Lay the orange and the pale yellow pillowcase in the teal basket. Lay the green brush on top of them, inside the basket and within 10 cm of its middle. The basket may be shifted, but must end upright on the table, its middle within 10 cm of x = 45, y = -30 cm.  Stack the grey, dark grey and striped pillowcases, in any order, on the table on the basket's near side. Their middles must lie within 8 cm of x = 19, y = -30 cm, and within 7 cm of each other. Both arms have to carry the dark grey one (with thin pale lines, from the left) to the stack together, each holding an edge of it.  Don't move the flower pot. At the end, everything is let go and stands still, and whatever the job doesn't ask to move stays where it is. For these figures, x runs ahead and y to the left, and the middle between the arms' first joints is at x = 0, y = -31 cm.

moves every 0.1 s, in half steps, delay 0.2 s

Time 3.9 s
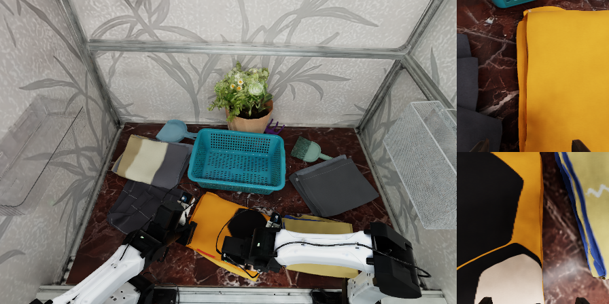C552 R534705317518590539592499460059 L472709339526577558591500458059

R498554539505490505500 L521528545512496493500
R501556535503492505500 L517534539512496495500
R499542529503492503500 L509528527509496496500
R494536521503494505500 L502526517509496498500
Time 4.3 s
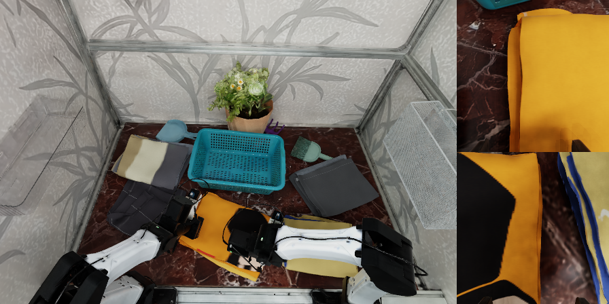C552 R538714322518590539592498461059 L476717346526578557591500459059

R494532515503494505500 L499524510507496498500
R499532512 L495530505
R501532511 L492534500
R504530509 L491534496
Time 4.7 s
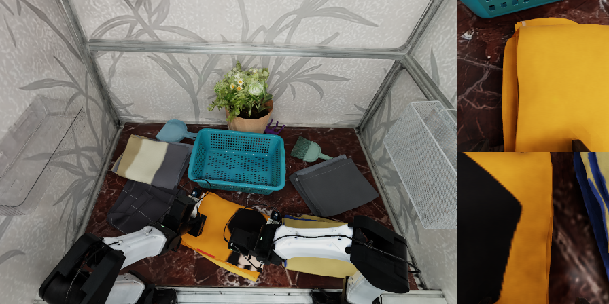C552 R537719324516590540593500463059 L478720350528575560591499459059

R504532507 L487534488
R505536505 L484540483495498505500
R505540503 L481546478492498506500
R508544502 L481550476492498508500
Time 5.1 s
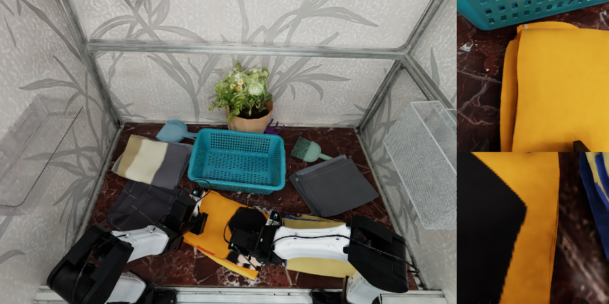C552 R537720325516589542593501463059 L479720352529572563592499460059

R509542498494498498460 L478550472489498510460
R507538496494498498460 L477548469487498511460
R519538491489498493460 L469550467484496512461
R513536489488498497478 L479550461481502509480
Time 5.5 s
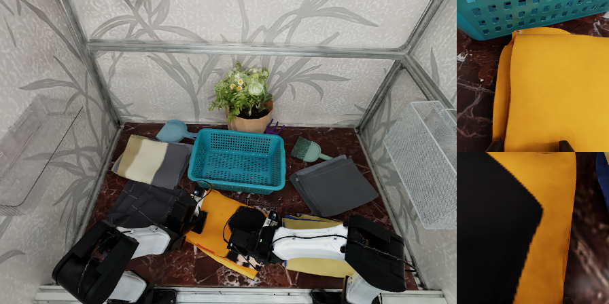C552 R535721327514588545593504463031 L480720354530569566592499460030

R502536492489498501491 L488548458481504508491
R499536487489496503492 L488546460482504506491
R499536487489496503492 L486546459482502506491
R497536487489496503492 L487546462482502506492
